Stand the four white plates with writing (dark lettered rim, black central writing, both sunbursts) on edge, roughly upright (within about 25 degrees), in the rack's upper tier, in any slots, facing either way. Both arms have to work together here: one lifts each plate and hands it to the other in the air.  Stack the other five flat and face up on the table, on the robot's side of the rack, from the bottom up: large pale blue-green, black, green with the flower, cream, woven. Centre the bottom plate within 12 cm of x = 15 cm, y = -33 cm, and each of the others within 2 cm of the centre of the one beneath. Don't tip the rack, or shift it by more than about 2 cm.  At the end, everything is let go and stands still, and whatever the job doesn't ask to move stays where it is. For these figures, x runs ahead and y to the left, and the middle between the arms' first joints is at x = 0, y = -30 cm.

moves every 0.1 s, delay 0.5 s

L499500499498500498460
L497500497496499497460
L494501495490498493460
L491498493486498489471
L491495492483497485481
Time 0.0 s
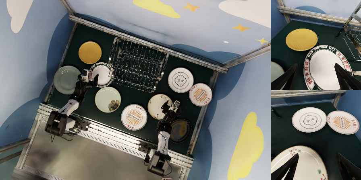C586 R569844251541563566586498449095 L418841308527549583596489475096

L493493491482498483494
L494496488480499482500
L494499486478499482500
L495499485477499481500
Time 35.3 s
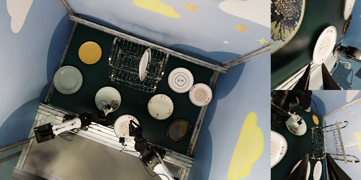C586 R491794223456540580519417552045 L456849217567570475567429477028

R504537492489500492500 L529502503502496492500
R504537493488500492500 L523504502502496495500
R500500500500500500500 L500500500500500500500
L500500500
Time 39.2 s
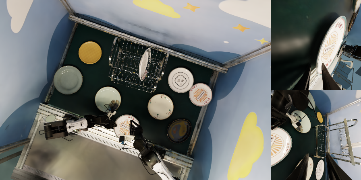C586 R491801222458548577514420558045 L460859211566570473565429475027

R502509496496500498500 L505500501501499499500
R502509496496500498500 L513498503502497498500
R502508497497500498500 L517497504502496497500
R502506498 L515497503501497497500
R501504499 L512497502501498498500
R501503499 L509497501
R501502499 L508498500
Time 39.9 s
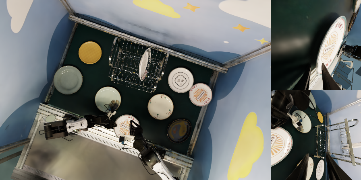C586 R491802221458549576513420559045 L461859211567570473565428475027

L507498500
L507497500
L507497500
L507498500
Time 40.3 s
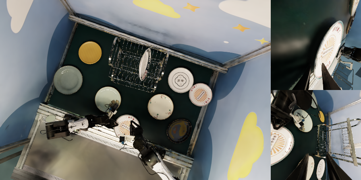C586 R492803221459551576512421560045 L463859212568569476564428476027

L507498499
L507498499
L507498500
L507497500
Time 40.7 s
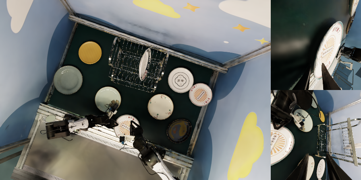C586 R492803221459551575512421560045 L463859212568569476564427476027

L507498499
L507497499
L507498499
L506498499
L507498499
L506498499
L507497499
L507498499
L507498499
L506498499
L506497499
L506497499
L506498499
L506498499
L509498498
L512499498
L511499498
L509499498
L506499498499499500473
L506499498499499500473
L506498497499500500490
L502503498499500502493
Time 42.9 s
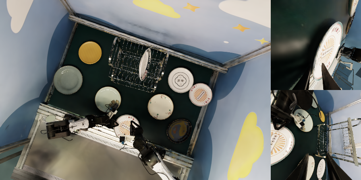C586 R492803221459551575512421560045 L464859212569568476564427475027

L502502498500500502493
L502503498500500502493
L502502498
L502503498
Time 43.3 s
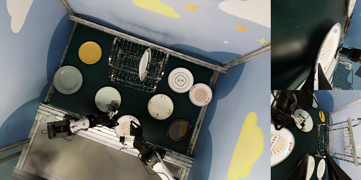C586 R492803221459551575512421560045 L465858212570567476563426476008

L502503498
L502503498
L502497498499500500493
L502491498498500498493
L502476498496500492493
L502462497494500487493
L502454498492501484494
L502451498491501482500
L510452496493502481500
L520445503495502482500
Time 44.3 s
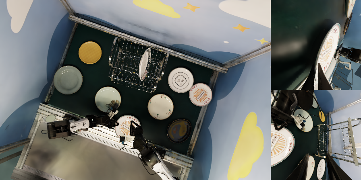C586 R492803221459551575512421560045 L466856212572565476561424476007

L525442512496501485496
L526446515496500487496
L529441522498499488496
L529441525500500491496
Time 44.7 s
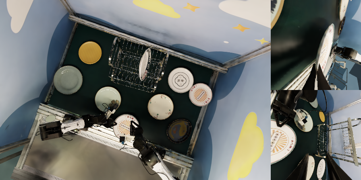C586 R492803221459551575512421560045 L462850214576560476557420483005

L527441531500499495496
L524450522501501493496
L517454520500502496496
L510458521499502499496
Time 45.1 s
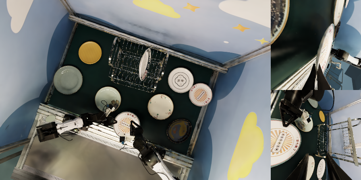C586 R492803221459551575512421560045 L465844219577560478559420489005

L509453528498500501496
L512454522500501496496
L508452519499501496496
L501453518498501498496
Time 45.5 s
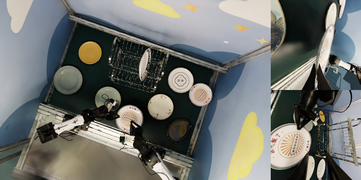C586 R492803221459551575512421560045 L469835229576563483562422493005

L498449523496500500496
L503454518498501496496
L501456512498502496496
L498461506497503496496
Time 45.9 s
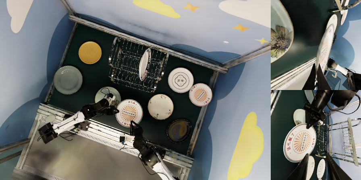C586 R492803221459551575512421560045 L468828239571569486570428499005

L497460506496502496496
L500459509497502494496
L502461506498503493496
L505465502498504492496
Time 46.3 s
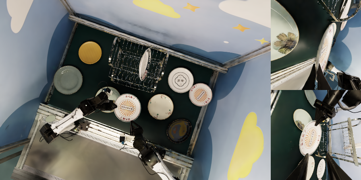C586 R492803221459551575512421560045 L465820247566574489575434505005

L506468500499504492496
L507469499499504491496
L508468501499503491496
L508467502500503490496
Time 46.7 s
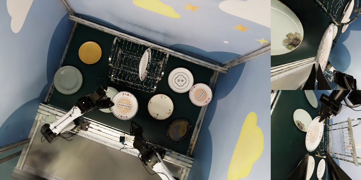C586 R492803221459551575512421560045 L460815251562578488579439511005

L509467502500503490496
L510469501500503490496
L511472500500504489496
L512474499500504489496
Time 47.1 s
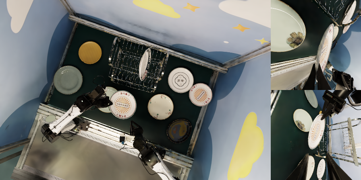C586 R492803221459551575512421560045 L458813252559579487580442513005

L513475499501504489496
L514475499501504488496
L515474499501504488496
L515474499501504488496
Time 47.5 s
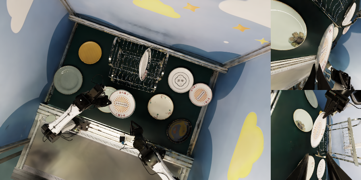C586 R492803221459551575512421560045 L457811253558580487581443514005

L515474499502504488496
L515474500502504488496
R493507504498500504500 L515474500501504488496
R486514507496500508500 L515474500501504488496
